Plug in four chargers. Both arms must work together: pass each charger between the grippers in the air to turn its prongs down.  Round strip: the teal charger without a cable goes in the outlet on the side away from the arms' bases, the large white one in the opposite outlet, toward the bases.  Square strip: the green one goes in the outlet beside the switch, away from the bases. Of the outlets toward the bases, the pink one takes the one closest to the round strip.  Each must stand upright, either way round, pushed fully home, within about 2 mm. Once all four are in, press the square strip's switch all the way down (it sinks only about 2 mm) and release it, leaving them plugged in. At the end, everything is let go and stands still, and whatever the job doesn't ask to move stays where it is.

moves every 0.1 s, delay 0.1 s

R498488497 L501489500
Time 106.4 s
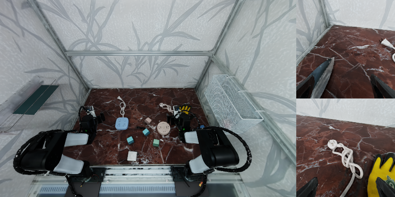C551 R550680360485540590598494519094 L397677359471535589595504530093

R497477495498501500500 L502477501499501500500
R490476483495503501500 L509474504498505500500
R483481474491505501500 L517474509497509501500
R479494466486508501500 L524486510493512501500
R490504474486509501500 L520497505492510501500
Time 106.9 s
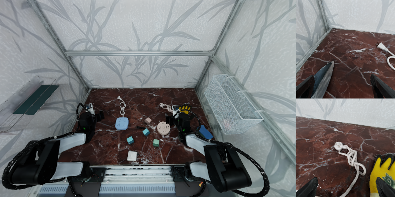C551 R544673352484544588598495521094 L400670360475537589597504525093

R494509473485511500500 L520498505492511502500
R494508472485512500500 L522497506493512502500
R485503466486512501500 L527493509493514502500
R491497474490511501500 L522490509496512501500
R494498474490513501488 L524491509495513502489
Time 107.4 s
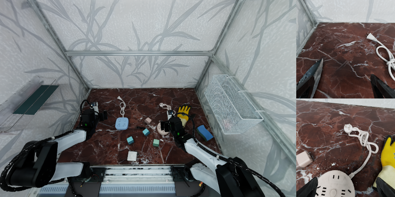C551 R535676339488559580599498516094 L408672362486547587599507512093

R494500470488514500488 L526493509493514502489
R490499469488513500493 L529493510493515502493
R489498467488514501489 L530495510492516502488
R491499465488515501489 L531500508490516502488
R492500466488515500494 L529502507490516502494
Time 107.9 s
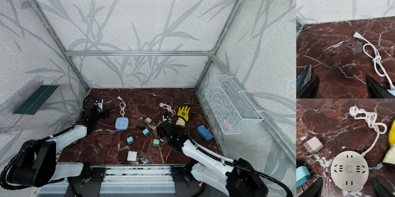C551 R529677328494570571600500509076 L416670364498553585600509497074

R493502465487515499488 L531501507490516502488
R493503464487516498488 L531500507490517502488
R493501466488514498493 L530500507490516502494
R494501467489514498500 L530499507490517502489
R496500470490514498500 L529500505490516502489
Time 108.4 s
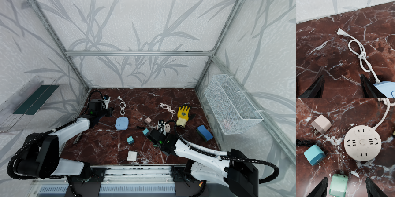C551 R520679314499582558600501500062 L426671368511563576597509478058

R495500472491513498500 L528501504491515501493
R499498481493511499500 L521501501493512501500
R500498483494509499500 L517501501494510501500
R500498485494508499500 L515499502496509501500
R497498484494506499500 L515497504497509500500
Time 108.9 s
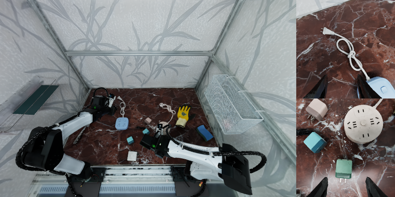C551 R517679305505587549599500489062 L434672369521571567593507464049

R497498487495505499500 L514496503497508500500
R498498488496504499500 L513496503498507500500
R499498491497504498500 L512495503498506500500
R499497492497503498500 L511496503499506500500
R499497492497503498500 L510496504499505500500
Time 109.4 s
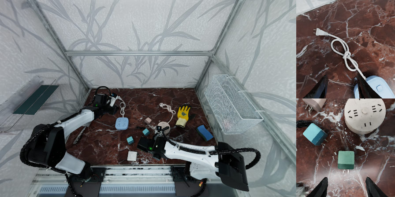C551 R515680301506589545599500485062 L437672370524574563591506458049

R498497491497503498500 L510496504499505500500
R500497493498502498500 L509495504499505500500
R501497496498502498500 L508495503500504500500
R503496498499502498500 L506495503500503499500
R503496499 L506495502500503499500
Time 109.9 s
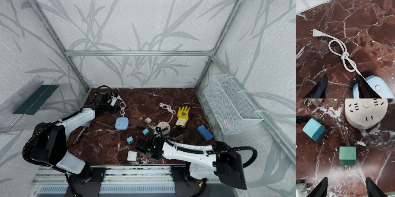C551 R513680299507590542599500484062 L439672370525575561590506456049

R503496499 L505495503
R502496499 L505495503
R502496500 L504495503
R502498500 L503497501
R502499500 L502499501
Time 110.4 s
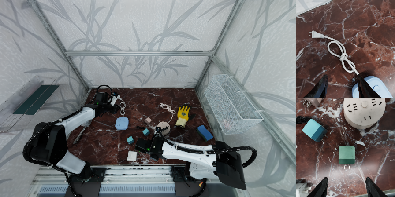C551 R513679299508591541598499482062 L440671370527575561589505454049

hold
hold
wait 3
R497506507501499501500
R494513513502499502500
R496522517
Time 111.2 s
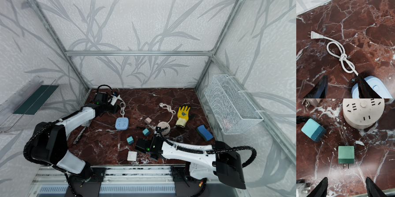C551 R513679299508591541598499482062 L440671371527575560588505454049

R500529519
R503530517
R501527515
R500524513
R501522511501498501500
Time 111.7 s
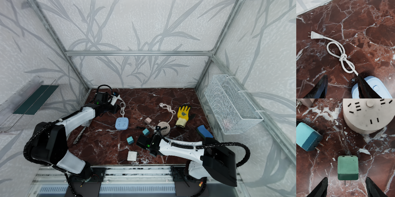C551 R514689305509590542598499481062 L440671371527575560588505454049

R502520508 L503499499500501500500
R503517506500499500500 L506499498499503500500
R504514504 L508499498498504500500
R505512503 L509499497497505500500
R505510502499499499500 L510500496496506500500
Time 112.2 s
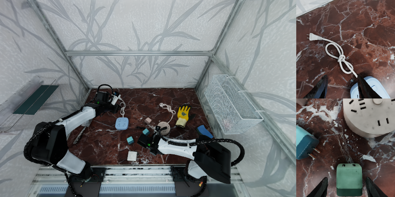C551 R514694307509590542598499481062 L442670371529575560587505452049

R506508500 L511502493495507500500
R505507500499499499495 L514502492494508500500
R504506500499499500495 L515501490493509500500
R505505500499499500495 L516501490493509499500
R505505499 L516501489492509499500
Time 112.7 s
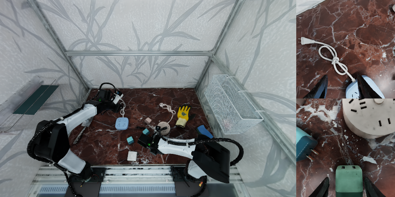C551 R515695308509590542598499481057 L447669370534577554583502444049

R504504498499499499495 L516502487492510499500
R500502499 L516502486492510499500
R499501500499500501495 L516501485492510499500
L516500485491510499500
R500501499499500500460 L516499485491510499500
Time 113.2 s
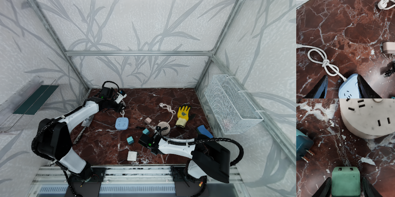C551 R516696307509590542598498482051 L453667367541580545576497435049

R500501499500500500460 L516500484491511499500
R501500499500500500461 L516500481491511499500
R501500499500500500461 L516500481491511499500
R500489499500500500461 L515500480491510498500
R500479499 L515499481491510498500
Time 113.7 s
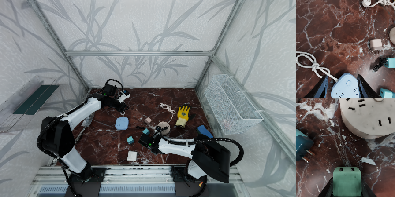C551 R516696307509591541598498482040 L460664364547582534567492427049

R497466503505496499490 L514499480490510498500
R490454510510493499490 L515498480490510498500
R485455515516488497490 L514497479490510498500
R486460519520486495490 L514497478490510498500
R488466521522485493490 L514496477490510498500
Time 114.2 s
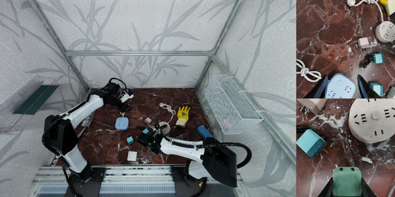C551 R513687308507588548599498489040 L466661360552583522559484420049

R487467523524484494490 L513496476490510498500
R483465525526484495490 L513496475490510497500
R482465525527483496490 L513496475490510497500
R482466525527483496490 L513495476489510497500
R482466525527484496490 L513494476489510497500
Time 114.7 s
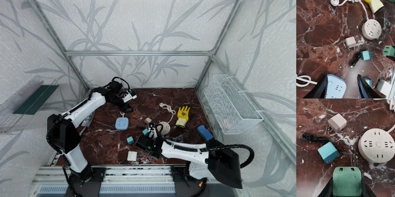C551 R509680314501574567599489510040 L472657354556582510549477416049

R479464525527484497490 L512493475489510497500
R477462525527483498490 L511493473489510497500
R477461524527483499490 L511493472489510497500
R476458524528483500490 L511493473489510497500
R475456524528484500490 L509493474489509497500
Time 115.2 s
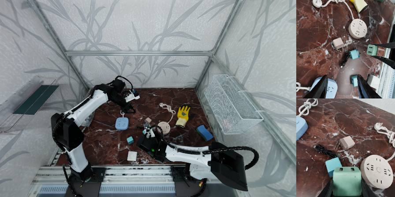C551 R504675320488556582592476530040 L477653348559580498538470413049

R475454525528484501490 L508494476489508497500
R475452525528484502490 L506495477489507497500
R475453523527484503490 L506495478490506497500
R478460516521487504490 L504497482491505498500
R478463513519487504490 L503497483492504498500
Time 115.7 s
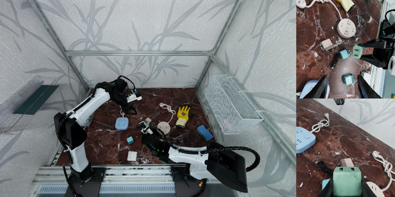C551 R499668327473535590583461540040 L481649343561578488530463412049

R479465511517488504490 L502498486493503499500
R481468511516488504490 L502499486493503499500
R484472508513490505490 L502499488494503499500
R486473507512491505490 L502500489494502499500
R486474506512492506490 L501501490494502499500
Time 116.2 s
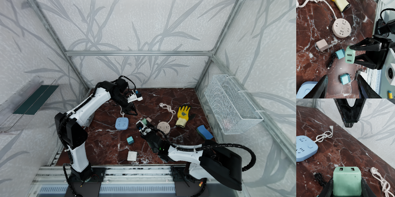C551 R495662331462524590575452545040 L482648340562577484527460412049

R487475507511492505490 L501501490494502499500
R488476506511493505490 L501501491494502499500
R489475505510493506490 L502500490494502499500
R490476504510494506490 L502499489494502498500
R492479503508495506490 L502500490494502499500
